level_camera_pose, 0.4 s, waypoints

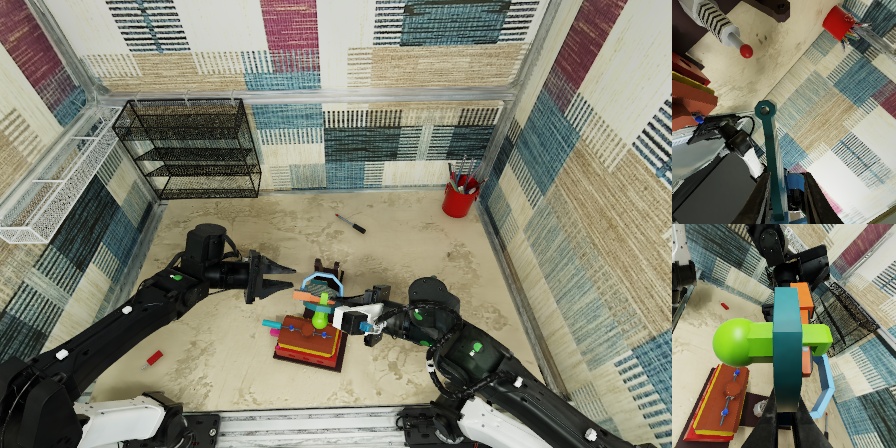R -7 581 284, -90 22 38, 18 -60 78, 10. L -112 635 370, 93 35 14, 17 -71 68, 26. Camera 881, -1 77 63, 100 2 0
R498645321410522538518440578010 L472659343593535514517429568026

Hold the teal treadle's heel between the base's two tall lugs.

R496647325411519541518432571000 L472660342593535512517431570026
